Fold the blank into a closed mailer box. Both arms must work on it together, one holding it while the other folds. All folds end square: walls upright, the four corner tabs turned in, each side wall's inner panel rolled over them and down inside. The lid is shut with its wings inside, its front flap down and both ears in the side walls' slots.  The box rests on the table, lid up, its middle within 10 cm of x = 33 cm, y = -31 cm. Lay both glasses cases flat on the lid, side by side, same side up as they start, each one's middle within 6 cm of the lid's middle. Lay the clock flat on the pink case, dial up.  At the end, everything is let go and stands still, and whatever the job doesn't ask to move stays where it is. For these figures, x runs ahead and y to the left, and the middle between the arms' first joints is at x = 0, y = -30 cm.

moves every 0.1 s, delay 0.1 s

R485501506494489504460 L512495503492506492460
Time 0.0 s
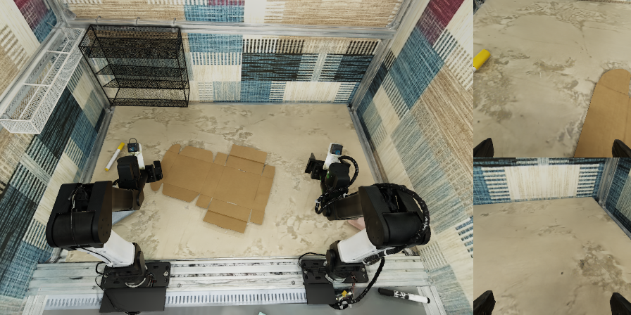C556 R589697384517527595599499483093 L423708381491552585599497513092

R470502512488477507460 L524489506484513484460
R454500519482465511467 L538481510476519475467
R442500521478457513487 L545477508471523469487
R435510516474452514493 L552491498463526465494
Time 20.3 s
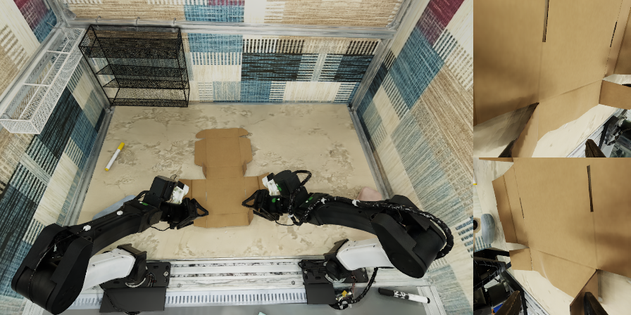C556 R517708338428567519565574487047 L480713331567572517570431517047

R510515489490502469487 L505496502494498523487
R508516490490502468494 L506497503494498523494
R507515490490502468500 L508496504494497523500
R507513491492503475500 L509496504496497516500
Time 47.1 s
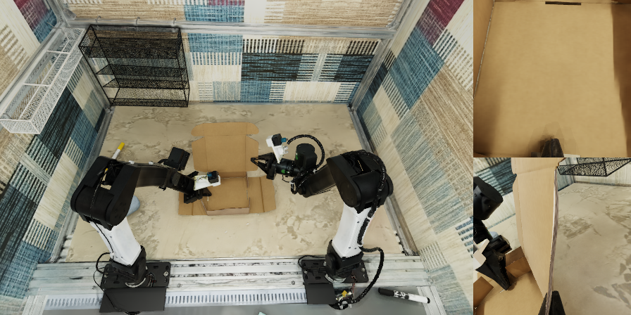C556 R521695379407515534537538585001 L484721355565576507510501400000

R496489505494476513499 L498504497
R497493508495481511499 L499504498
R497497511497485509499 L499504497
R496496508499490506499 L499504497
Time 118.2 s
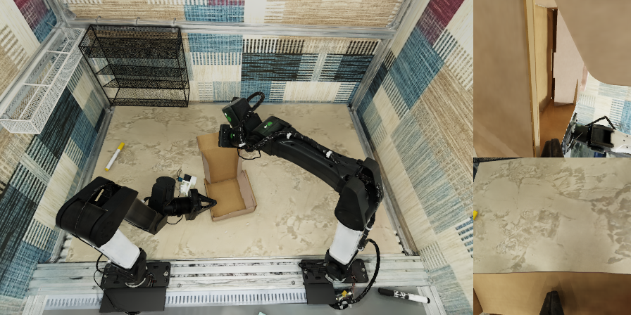C556 R499670379462574556592533519000 L491710342589536527535407510000

R542522437502498489540 L498506497497499502500
R543526449503499484540 L498506497496499502500
R536539466503500480540 L498506497497499502500
R531551474501499478521 L498505497497499501500
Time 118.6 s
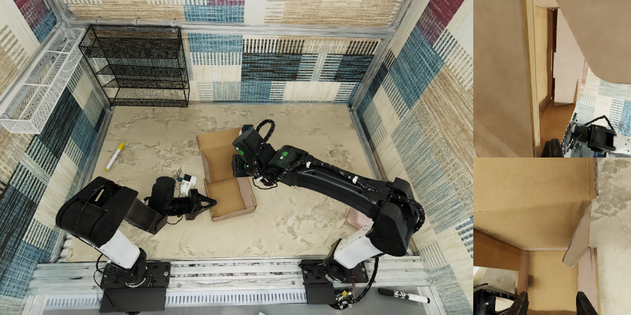C556 R510678360469577555595522523043 L491710342589536527535407510000

R524556482500499481513 L498505497497499501500
R519555489500499486500 L498505497497499501500
R516552494499499489500 L498506497497499502500
R515549495498499490500 L498506497497499502500
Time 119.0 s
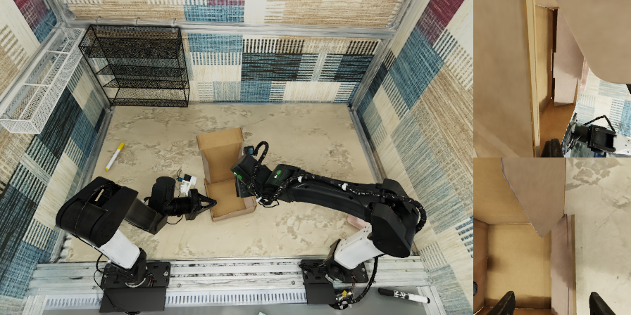C556 R517695353483583554597505523060 L491710342589536527535407510000

R510531497499499493500 L498506497497499502500
R506516499500499496500 L498506497497499502500
R504505500 L498505497497499501500
R505504499 L498505497497499501500
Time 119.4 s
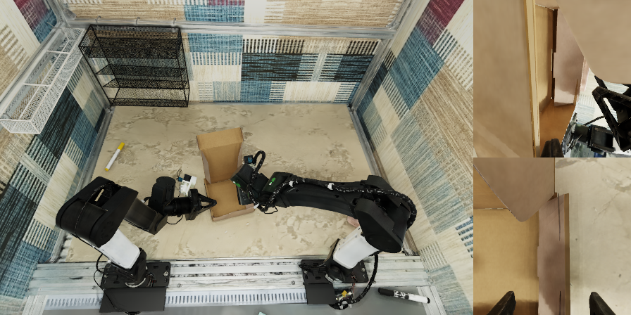C556 R519704352487584552597501523060 L491710342589536527535407510000

R506505497500499497500 L498505497497499501500
R507506497499499497500 L498506497497499502500
R506505497499499497500 L498506497497499502500
R504503498 L498506497496499502500
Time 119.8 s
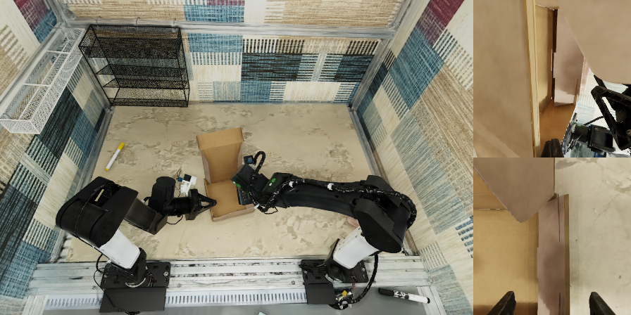C556 R519704352487584553597500524060 L491710342589536527535407510000

R503501499 L498505497497499501500
R503501499 L498505497497499501500
R503501499 L498505497497499501500
R502500499 L498506497497499502500
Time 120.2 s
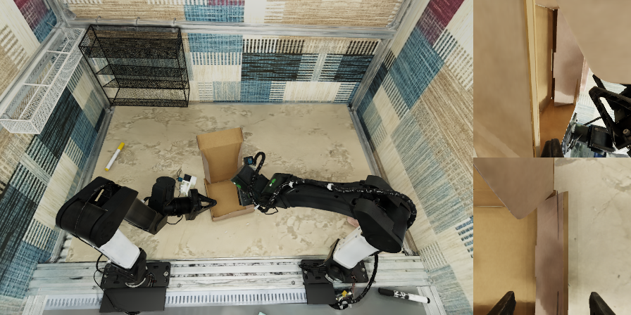C556 R520705352488584552597499524060 L491710342589536527535407510000

L498506497497499502500
L498506497497499502500
L498506497497499502500
L498505497497499501500
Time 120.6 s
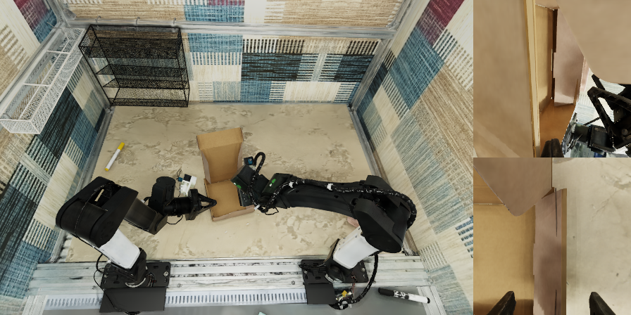C556 R520705352488585552597498524060 L491710342589536527535407510000

L498505497497499501500
R496507504502500502500 L498505497497499501500
R492514508503500504500 L498506497496499502500
R495524506502500502500 L498506497496499502500
R498531504500500500500 L498506497497499502500
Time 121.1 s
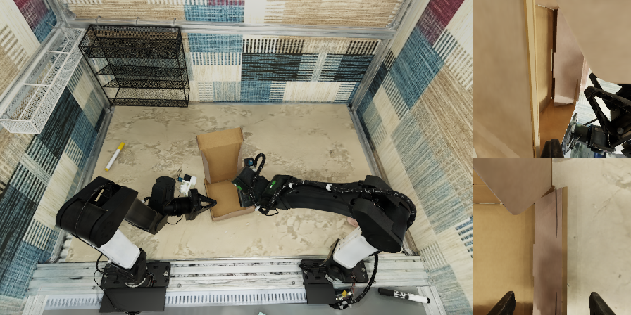C556 R520707352488584553597499525060 L491710342589536527535407510000

R499523503 L498505498497499501500
R497513504 L498505498497499501500
R494503504501499502460 L498505497497499501500
R494502504501499502460 L498506497497499502500
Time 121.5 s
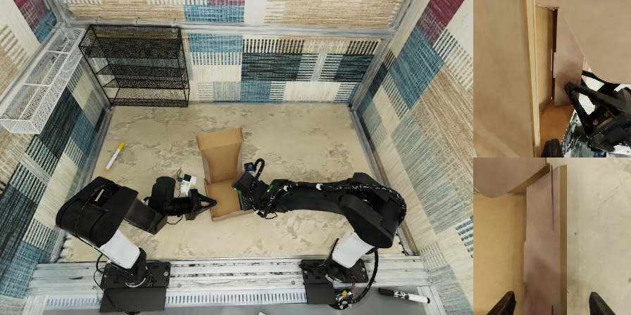C556 R521714352489585552597498524050 L491710342589536527535407510000

R496503503500499501465 L498506497497499502500
R496503502500499501485 L498506497497499502500
R496503501500499500495 L498506497497499502500
R496503501 L498505497497499501500
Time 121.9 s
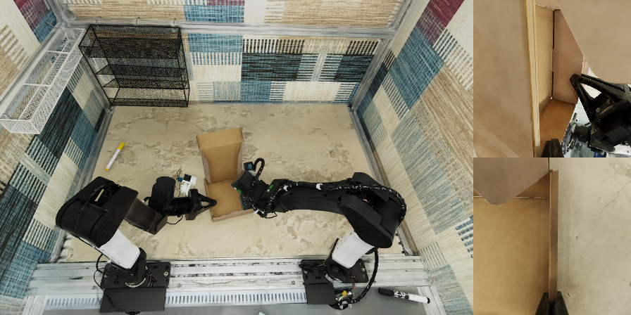C556 R521713353488584553597498525005 L491710342589536527535407510000

R497503501 L498505497497499501500
R497503501 L498505497497500501500
R497503501 L498505497497500501500
R497503501 L498505497497499501500
R502506497498500498519 L498505497497499502500
R507509494496500495519 L498505498497499502500
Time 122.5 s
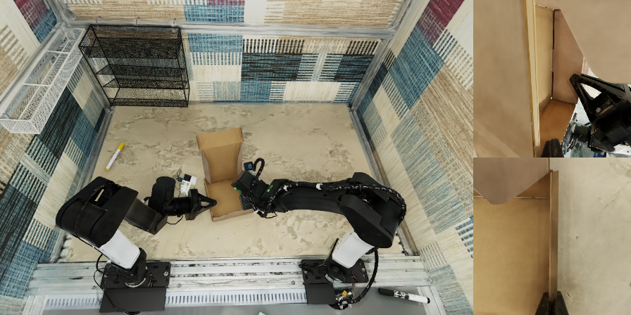C556 R521714353488584553597498525009 L491710342589536527535407510000

R507494494497500496511 L498505498497499501500
R506478495498501497500 L498505497497500501500
R493448512510503504500 L498505497497500501500
R479422531522505512500 L498505497497499501500
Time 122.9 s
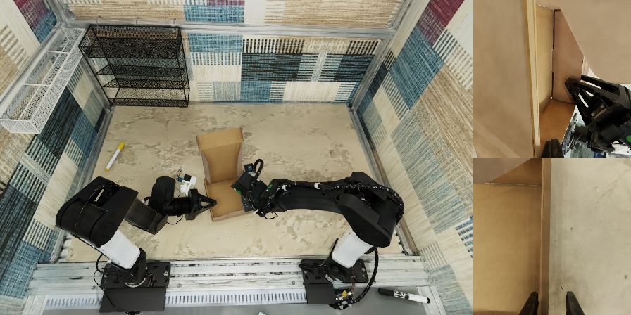C556 R522714352492586550597494525023 L491710342589536527535407511000

R466414531536504517500 L498505497497499501500
R458418523545502518500 L498505498497499501500
R463450507540498512500 L498505498497499501500
R473477500532497506500 L498505497497499501500
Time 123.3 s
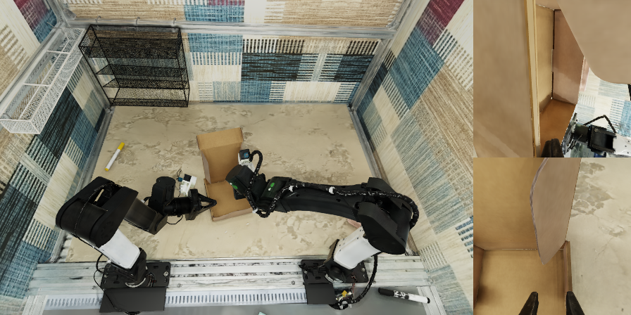C556 R512693358481564574597500524023 L491710342589536527535407511000

R479487514521500503477 L498505497497499501500
R474486528513501503477 L498505497497500501500
R476485536508501505492 L498505497497500501500
R480481537506501506500 L498505497497499501500
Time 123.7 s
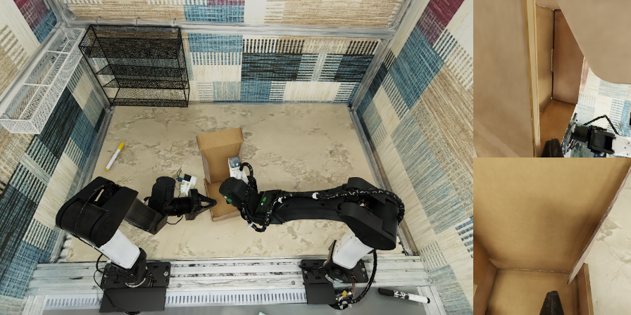C556 R505694361479550584596495527000 L491710342589536527535407511000

R495484528505500505500 L498505497497499501500
R506489518503499504500 L498505497497499501500
R511492510502498503500 L498505497497499501500
R512494504501498503500 L498505497497499501500
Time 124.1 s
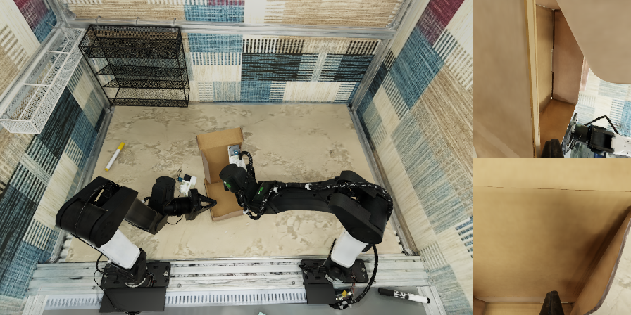C556 R506692371481546587597496523000 L491710342589536527535407511000

R512489502501498504500 L498505497497500501500
R511485501501499505500 L498505497497500501500
R503486500501497504500 L498505497497500501500
R495488498501494504500 L498505497497499501500
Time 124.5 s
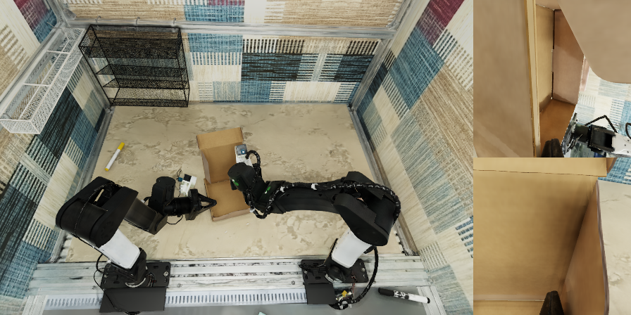C556 R511693372482547587597495523000 L491710342589536527535407511000

R477489493500487503500 L499505497497499501500
R464488488500482503500 L498505497497499501500
R449484485501477503500 L498505498497499501500
R436480482501474504500 L498505497497500501500
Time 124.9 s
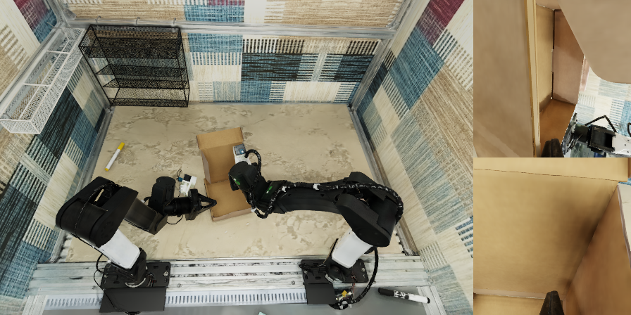C556 R508692370475548584595495531000 L491710342589536527535407511000

R436479485501477505500 L498505497497500501500
R444481488501481505500 L498505497497499501500
R458486491501487504500 L498505497497499501500
R467489492501491504500 L498505498497499501500
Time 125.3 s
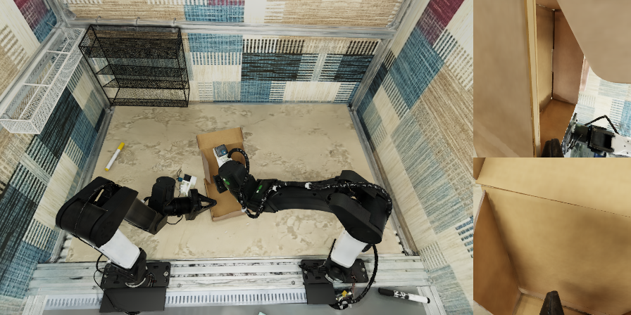C556 R492689367458547578587496549000 L491710342589536527535407511000

R472490492501494504500 L498505497497499501500
R472489492501495504500 L498505497497499501500
R477487495501496504500 L498505497497500501500
R484488497501497504500 L498505497497500501500
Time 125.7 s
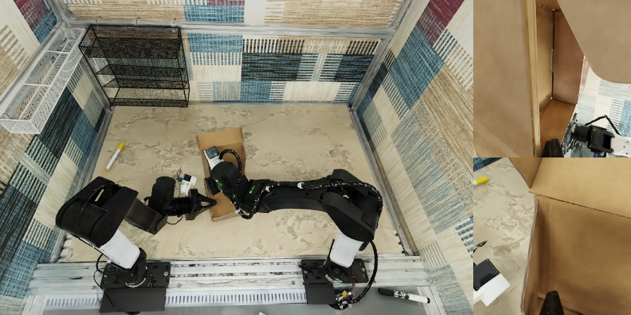C556 R486689365454547575584496554000 L491710342589536527535407511000

R490490498500498503500 L498505497497500501500
R491491498500498503500 L499505497497499501500
R491491498500498503500 L499505497497499501500
R491491498500498503500 L498505498497499501500
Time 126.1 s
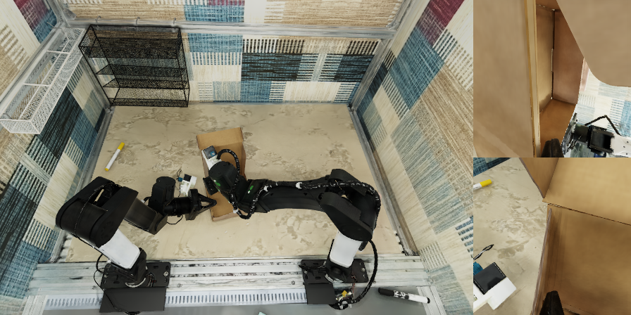C556 R484688365453546575584497554000 L491710342589536527535407511000

R492493498500498503500 L498505497497500501500
R494496497 L498505497497500501500
R497499497 L498505497497499501500
R498500498 L498505497497499501500
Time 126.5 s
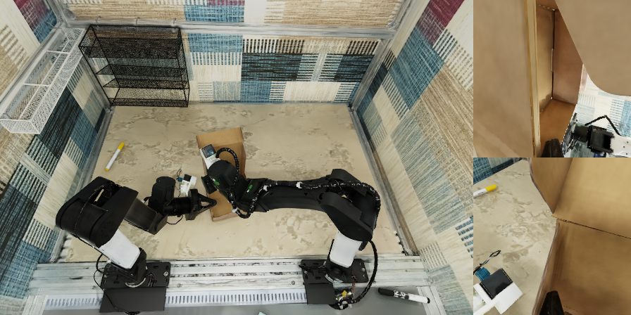C556 R483686365452545575583498555000 L491710342589536527535407511000

R499499500 L498505498497499501500
L498505497497499501500
L498505497497499501500
R513501494498501497500 L498505497497500501500
R527503488495502495500 L498505497497500501500
R540498488491506493500 L498505497497500501500
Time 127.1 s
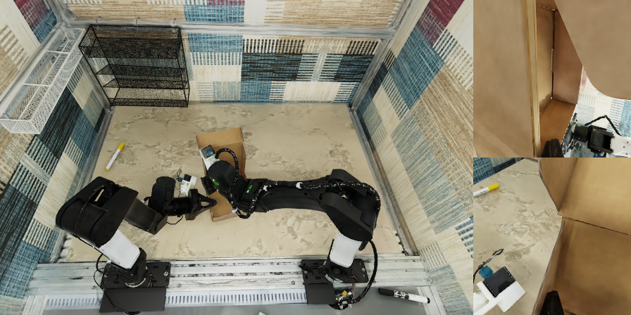C556 R483687364451546574583498556000 L491710342589536527535407511000

R548492491487509493500 L498505497497499501500
R546471507486514497500 L499505497497499501500
R542456521486518500500 L499505497497499501500
R538448533487520504500 L498505498497499501500
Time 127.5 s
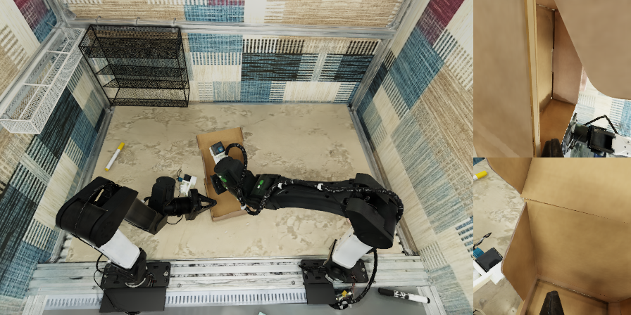C556 R492681363458555572587500550000 L491710342589536527535407511000

R538453534488519505500 L498505497497500501500
R538472531489515503500 L498505497
R536488530490513501500 L498505497497500501500
R533503519492508498500 L498505497497499501500
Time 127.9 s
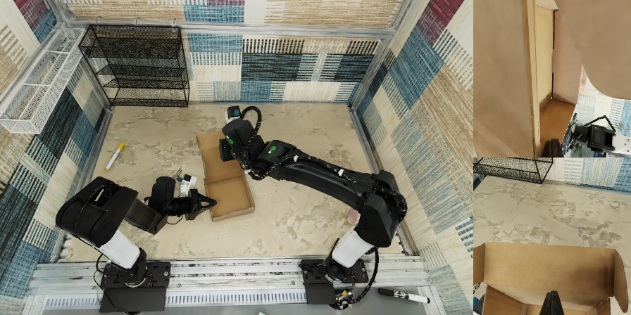C556 R501663377467557576594512532000 L491710342589536527535407511000

R529512510493505496500 L499505497497499501500
R530514499493503494500 L498505497497499501500
R531511492493502493500 L498505497497499501500
R518499479491495498500 L498505497497500501500
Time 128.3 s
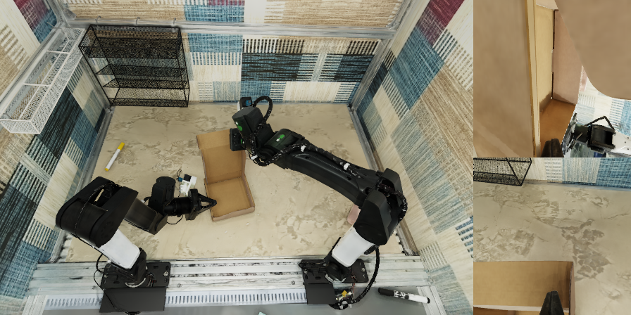C556 R509663382473561574596513525000 L491710342589536527535407511000

R505485466490488504500 L498505497497500501500
R522480476486489512500 L498505497
R544479491483493517500 L498505497497499501500
R548486500479492521500 L499505497497499501500
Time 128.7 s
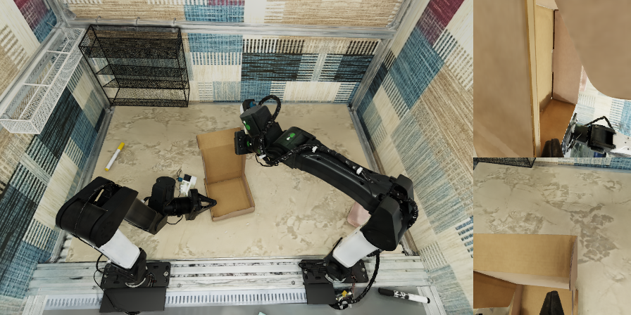C556 R512661376464567565593521530000 L491710342589536527535407511000

R535495496477487522500 L498505498497499501500
R510512489472476526500 L498505498497499501500
R496524486468469529500 L498505497
R492542494461468532500 L498505497497500501500
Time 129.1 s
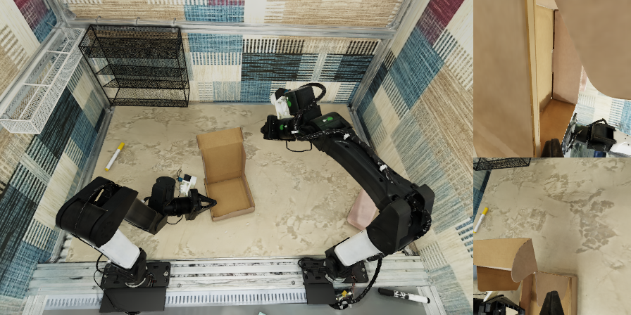C556 R527660381445569547584548527000 L491710342589536527535407511000

R493554499456468533500 L498505497
R489553516462474533500 L498505497
R485545531469481531500 L499505497497499501500
R475525523482489524500 L499505497497500501500
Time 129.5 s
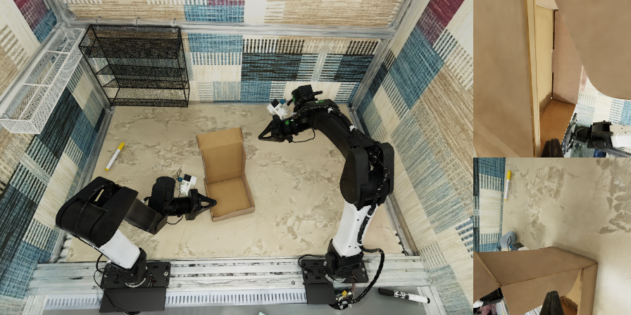C556 R527681391421561505561578516000 L491710342589536527535407511000

R465509510491493518500 L498505498497499501500
R454496484495494512500 L498505498497499501500
R445494475496495509500 L498505498497499501500
R453500466494494505500 L498505498497499501500
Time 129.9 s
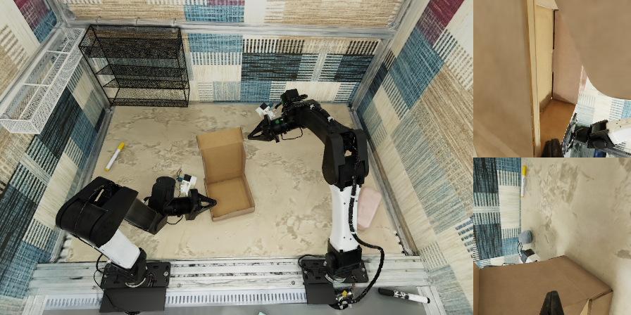C556 R516689396413549493548587512000 L491710342589536527535407511000

R466498464493495503500 L498505498497499501500
R486486469496496502500 L498505497497499501500
R500480471497496502500 L498505497497500501500
R509479468498496500500 L498505497
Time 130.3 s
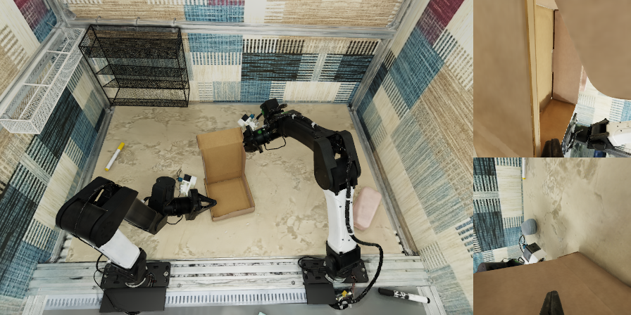C556 R503692386413547484546588510000 L491710342589536527535407511000

R513483463497495498500 L498505497497499501500
R515491457496494494500 L498505497497499501500
R515496454495493491500 L498505498497499501500
R513503452495493486500 L498505497497500501500
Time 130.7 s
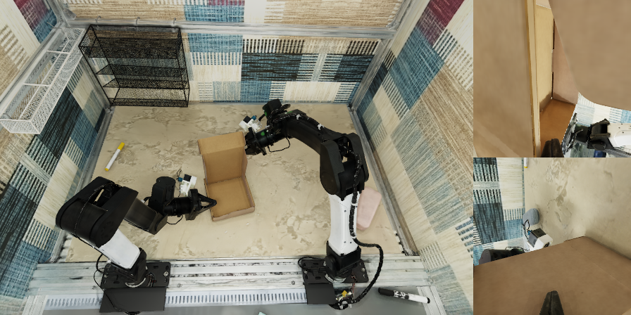C556 R506688378415549481548587510000 L491710342589536527535407511000

R512507452496493482500 L498505497
R509510454497494478500 L498505497
R508511456498496476500 L499505497497499501500
R502507458499495478500 L498508496495499502500
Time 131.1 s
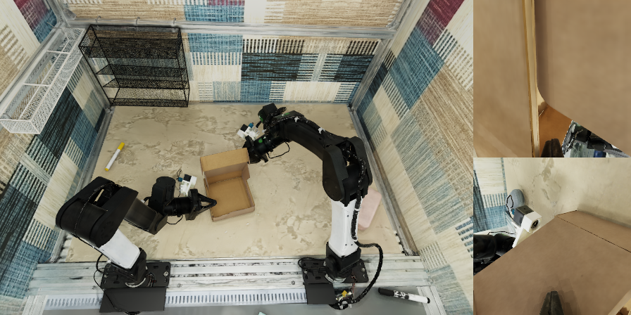C556 R506690368425561476560579513000 L491710342589536527535407511000

R496503459500495480500 L496511494493499503500
R500500471499497486500 L497507494493499503500
R506496483499499491500 L498502493493500503500
R511493493499501495500 L499496495495500502500
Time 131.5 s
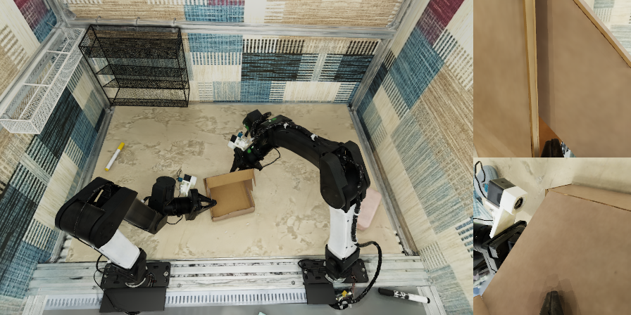C556 R502692357437572471570568519000 L491710342589537527535407512000

R511492496500502497500 L500490497497500501500
R510492496499502497500 L501490496
R509491496 L503489496500503500500
R508493496 L499491492500505499500
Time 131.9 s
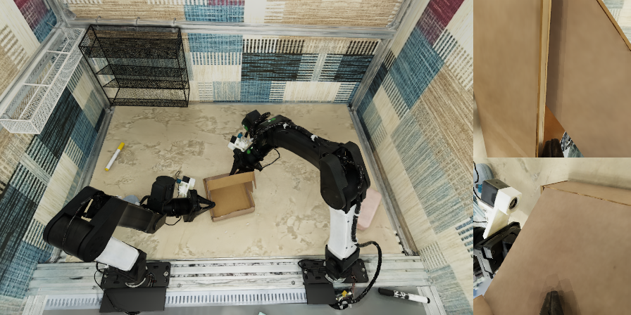C556 R503692357439574472572566519000 L489710340587542525538409518000

R505496497 L495494487499507499500
R503499498 L484485494503503497500
L475476504507499496500
L481477506508498496500
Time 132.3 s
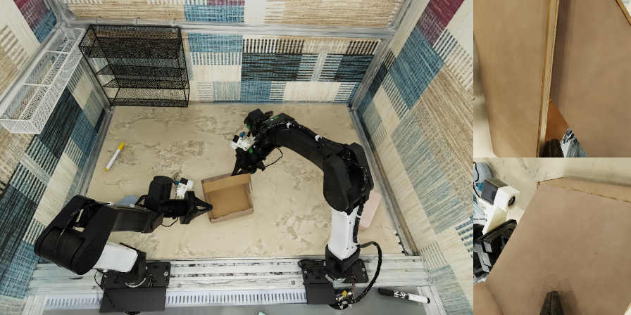C556 R505690356440575472574566517000 L486709338587544523540411521000

L493480504509502496500
L503484501508505496500
L505484503509504496500
L505482505510504495500
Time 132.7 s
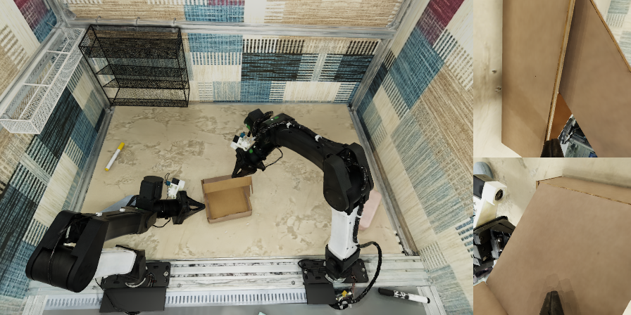C556 R505690356440575472574565517000 L481708337586545525540411523000

L505481507511503495500
L505481508511503495500
L504483508510502496500
L503487507508501497500
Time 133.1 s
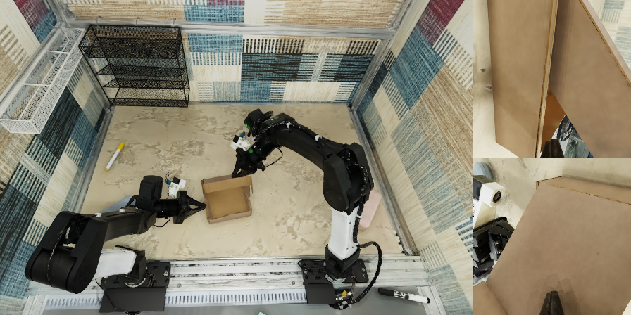C556 R505690356440575472574565517000 L482706337588542524538409519000

L501492505505500499500
L500496504
L500498502
hold
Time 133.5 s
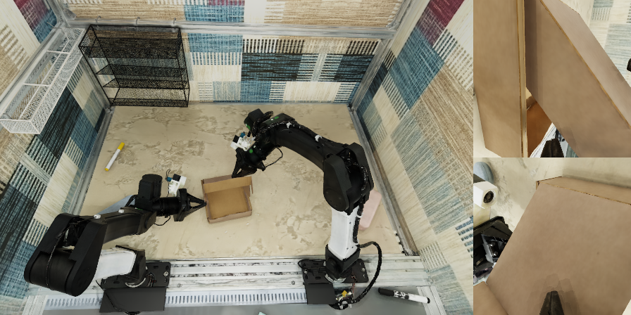C556 R505690356440575472574565517000 L483704338589539526536408514000

hold
hold
hold
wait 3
L499502500
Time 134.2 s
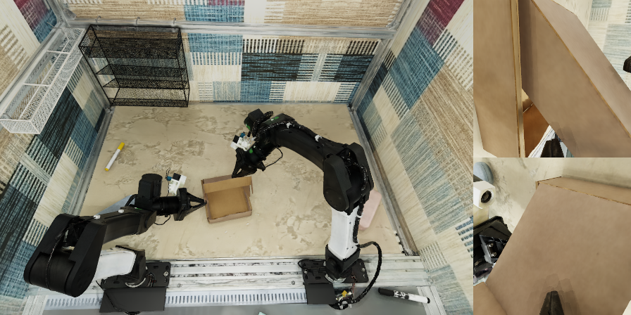C556 R505690356440575472574565517000 L483703339589538526536408513000

L499502500
hold
hold
hold
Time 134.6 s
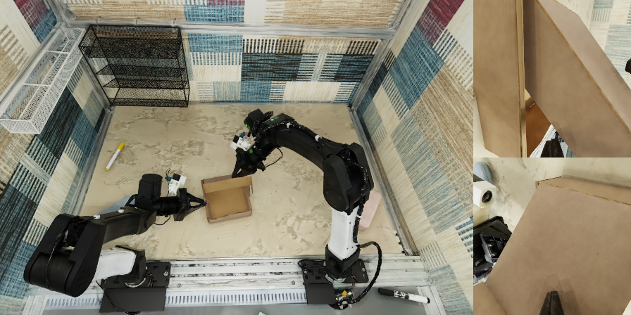C556 R505690356440575472574565517000 L483704339588539526536408514000

hold
R498500504502501501500 L489497490501503503500
R496500509504503501500 L479495479501507505500
R496505504504504500500 L479494475510513511500
R498510499504505498500 L486499471515521516500
R500514493505506496500 L494504467522528522500
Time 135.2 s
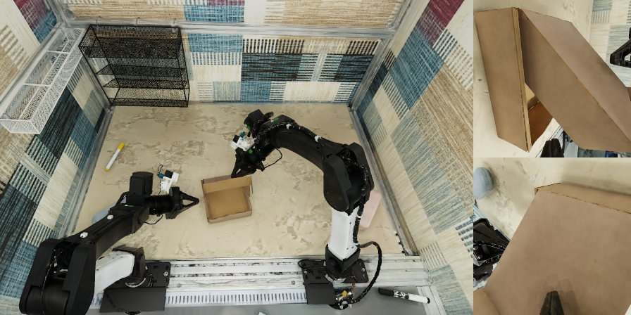C556 R505692357439575474574565517000 L477699338586543528544410503000

R500515493506505495500 L497503466527532525500
R497515493507504495500 L497501468533534529500
R496516496507503496500 L497501470536535531500
R496517498506503496500 L494503474537534532500
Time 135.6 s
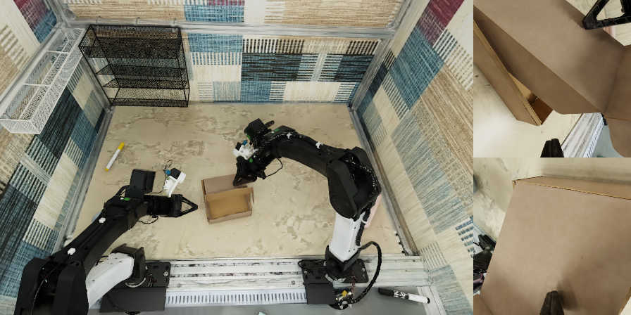C556 R506698353442579479578561515000 L477697331581556519558428462000

R496517500505502496500 L492504478537532534500
R495515501505502497500 L493503482538531534500
R495514501505502498500 L495500486540530534500
R496515501504502498500 L498499490537525530500
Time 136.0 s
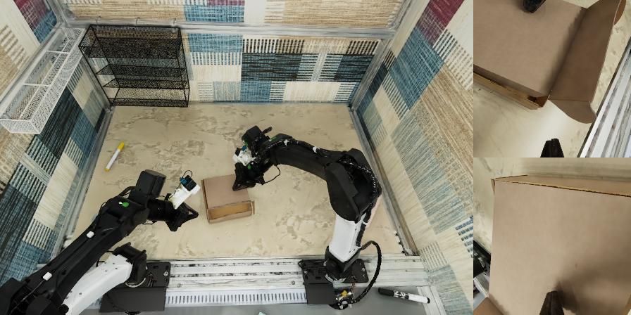C556 R506703351445582482580558516000 L478694323568571518552470420000

R496513501504501498500 L501498494533520528500
R497512501503501498500 L506496500527509523500
R498514498502500498500 L512492506524500518500
R499512498 L530499501518499517500
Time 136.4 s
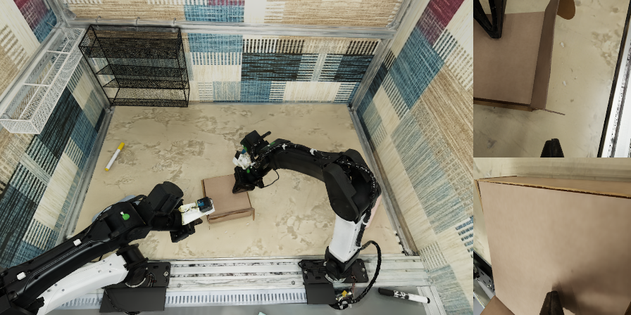C556 R506707351446583484581556516000 L482691318557578527530511405000

R498508499 L548506495514499518500
R497505500 L553508496510499516500
R497505500 L548506501509497511500
R497505500 L527499508507494503500
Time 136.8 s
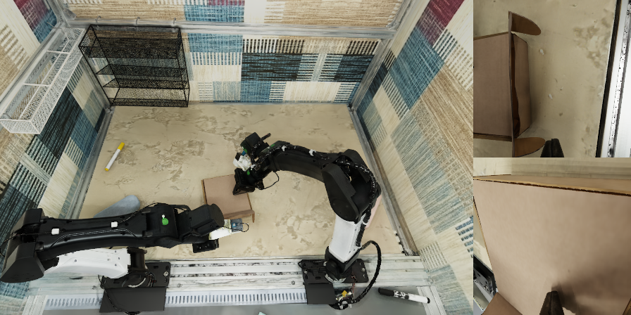C556 R506709351446583485581556516000 L496695312541586530515526405000

R498505499 L513494508505494499500
R498505499 L504497505503495498500
R499504500 L501499504502497499500
R500504500 L502500502
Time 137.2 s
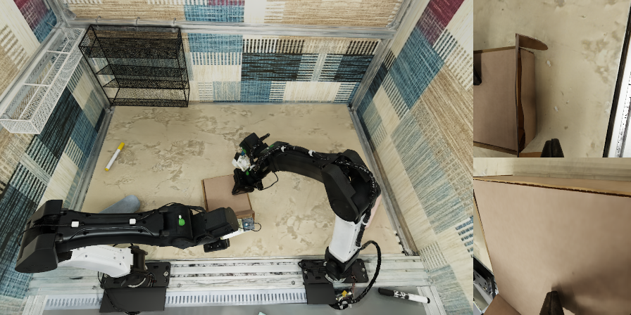C556 R505709351447583485581555517000 L501694314538585535518531406000

R501504500 L502500502
R500503500 L502500501
hold
hold
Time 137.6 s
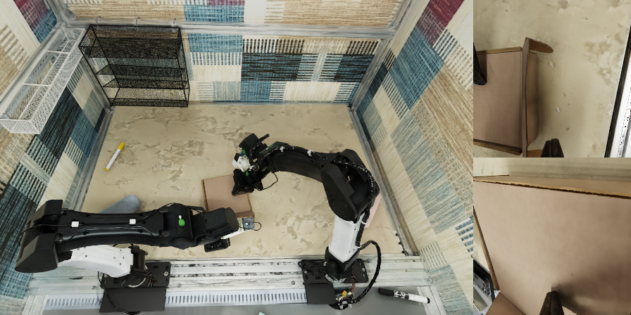C556 R505710351447584485582555517000 L501694314538585537519532407000

hold
hold
hold
hold
